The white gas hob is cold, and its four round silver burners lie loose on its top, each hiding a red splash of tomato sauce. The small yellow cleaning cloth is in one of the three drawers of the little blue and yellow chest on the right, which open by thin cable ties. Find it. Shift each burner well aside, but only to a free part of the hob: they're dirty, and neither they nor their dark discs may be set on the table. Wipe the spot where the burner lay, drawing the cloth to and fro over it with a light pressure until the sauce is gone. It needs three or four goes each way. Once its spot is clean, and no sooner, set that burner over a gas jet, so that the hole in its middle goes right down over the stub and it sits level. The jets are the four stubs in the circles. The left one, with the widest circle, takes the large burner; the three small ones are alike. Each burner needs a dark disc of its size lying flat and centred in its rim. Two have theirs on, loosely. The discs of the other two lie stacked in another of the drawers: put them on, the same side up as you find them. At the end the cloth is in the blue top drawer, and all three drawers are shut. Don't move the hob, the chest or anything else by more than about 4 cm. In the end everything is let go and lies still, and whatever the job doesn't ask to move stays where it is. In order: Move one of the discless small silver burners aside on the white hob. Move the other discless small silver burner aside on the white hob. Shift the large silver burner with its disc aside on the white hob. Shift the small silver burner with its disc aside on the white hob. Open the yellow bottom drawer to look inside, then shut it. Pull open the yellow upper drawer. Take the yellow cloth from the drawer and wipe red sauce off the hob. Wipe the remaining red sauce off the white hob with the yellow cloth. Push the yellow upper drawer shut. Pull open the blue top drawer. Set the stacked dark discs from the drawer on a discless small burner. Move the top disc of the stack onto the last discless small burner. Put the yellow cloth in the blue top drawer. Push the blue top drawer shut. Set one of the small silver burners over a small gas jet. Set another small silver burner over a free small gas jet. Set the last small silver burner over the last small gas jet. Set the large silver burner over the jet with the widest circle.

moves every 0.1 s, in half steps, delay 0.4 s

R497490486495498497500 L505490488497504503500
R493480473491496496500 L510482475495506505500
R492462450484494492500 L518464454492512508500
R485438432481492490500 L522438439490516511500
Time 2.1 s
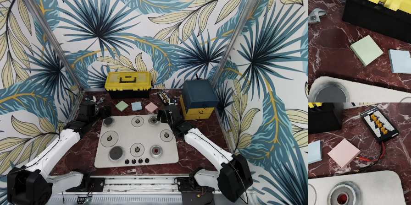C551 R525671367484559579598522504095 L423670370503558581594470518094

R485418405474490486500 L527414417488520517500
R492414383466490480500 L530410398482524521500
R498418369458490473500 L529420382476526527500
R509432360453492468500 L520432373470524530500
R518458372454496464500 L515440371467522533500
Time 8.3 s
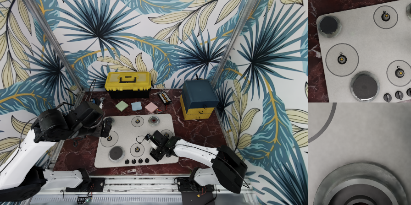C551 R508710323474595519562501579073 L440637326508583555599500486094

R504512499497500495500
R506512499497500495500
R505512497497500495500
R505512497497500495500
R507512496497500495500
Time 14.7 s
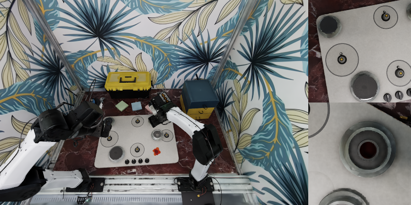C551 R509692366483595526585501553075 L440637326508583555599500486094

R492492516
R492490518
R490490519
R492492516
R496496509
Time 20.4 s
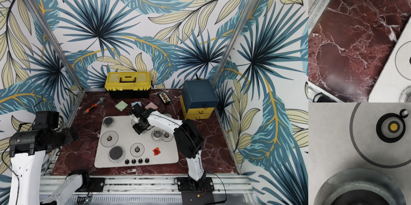C551 R482703357479596518569501573063 L394656315476590537583499556094

R489514507505500505500 L440516509502492501500
R493510504 L466506511505498503500
R494504501 L482500509505502503500
R494500501 L494494508505504503500
R496500501 L497494505505504503500
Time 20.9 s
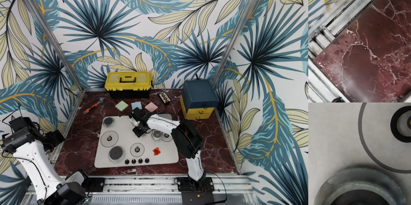C551 R481709356477596519568501574063 L374666311472593524567501574094

L499496504
L499496504
L500496502
L500496502
hold
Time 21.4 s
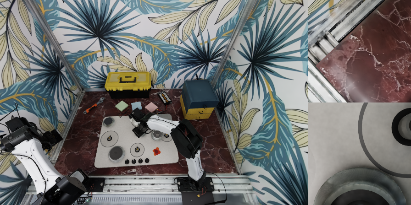C551 R481710357477595520568501574063 L371667312471593524567501575094

hold
hold
hold
R500498498500500500514 L513504501500506500500
R500498498500500500513 L525508500500514500500
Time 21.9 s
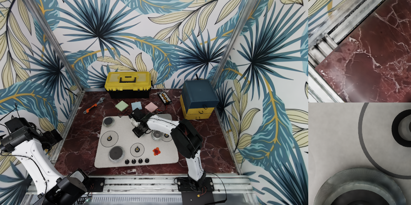C551 R481710357476595520568501574063 L371666312471592526567501574094

R500498498500500500509 L546516501498528500500
L561522504498538499500
R500476500 L584530506498552499500
R500454500 L597536503495562497500
R502416501 L610540502495568497500
R503382503 L609540498493568498500
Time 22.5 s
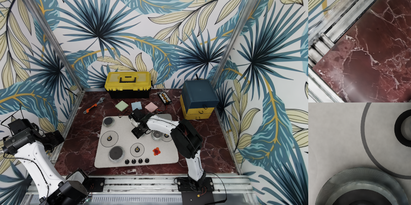C551 R480710356476595520567501574075 L375667312472592529573501569094

R543372500510510506500 L608540496493566498500
R589382493516520508500 L604542495492564500500
R632412486518528508500 L599542494492558500500
R653438493520536507500 L594540495494554501500
R653454503522540507500 L589536503499550502500
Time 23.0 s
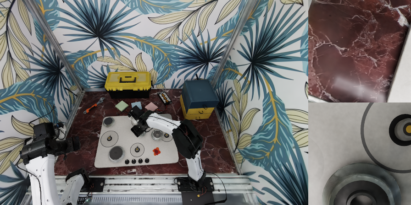C551 R480702357477595520567501574075 L395674314487591539596501529094

R644456506527540510500 L590534507500550502500
R638452507530538511500 L591534510502550501500
R638448509530538513500 L594536514502550501500
R638448509530538513500 L584534516502544501500
R640450507530536511500 L576528516502540501500
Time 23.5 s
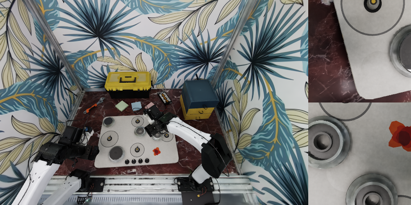C551 R506689351477592533578498562075 L418683313509593536597500477094

R636454501529532509500 L560518516504530501500
R635456498529528509500 L550514512504526501500
R631458497527526510500 L533508508504518499500
R629458495527524510500 L516504506504510499500
R622456495527520510500 L507504502
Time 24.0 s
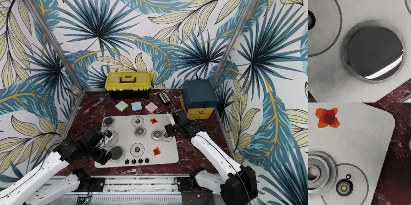C551 R536681349483583553593495537075 L436690314520594529583500445094

R620456493527518510500 L502504501
R600460496527512508500
R581462501526506506500
R554466503523498503500
R539468507521496503500
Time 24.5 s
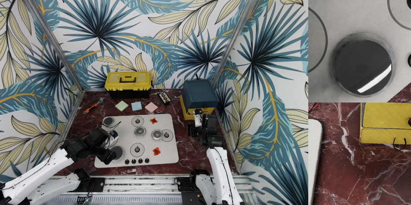C551 R568675346497573568600497508075 L441691315523593529578500438094

R519474510515492501500
R504478509512492499500
R496478509510492498500
R498476509510494498500
R499478506510496498500
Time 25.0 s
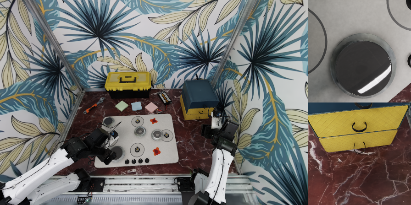C551 R585672344503566575600501496075 L441691315523593529578501437094

R499478506510496498500
R499480506508496498500
R501482504505498497500
R503484503
R504486501
